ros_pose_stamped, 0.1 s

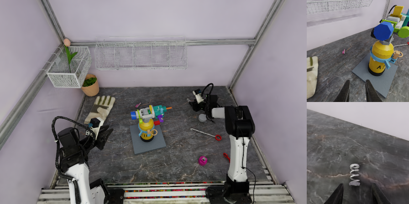R 581 -236 29, 76 41 -51, 48 -88 1, 46. L 256 272 229, 76 -58 -29, -61 -79 -1, 22. Camera -110 67 878, 63 -2 -77, -2 -100 0
right_pose: {position: {x: 0.5812, y: -0.2357, z: 0.0291}, orientation: {x: -0.841, y: -0.216, z: -0.481, w: 0.119}}
right_gripper: {position: 0.0463}
left_pose: {position: {x: 0.2557, y: 0.2721, z: 0.2289}, orientation: {x: 0.761, y: -0.261, z: 0.564, w: 0.187}}
left_gripper: {position: 0.0225}

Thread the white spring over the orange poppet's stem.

right_pose: {position: {x: 0.5864, y: -0.2261, z: 0.0213}, orientation: {x: -0.838, y: -0.223, z: -0.483, w: 0.121}}
right_gripper: {position: 0.0469}
left_pose: {position: {x: 0.2557, y: 0.2721, z: 0.2289}, orientation: {x: 0.760, y: -0.261, z: 0.564, w: 0.187}}
left_gripper: {position: 0.0223}
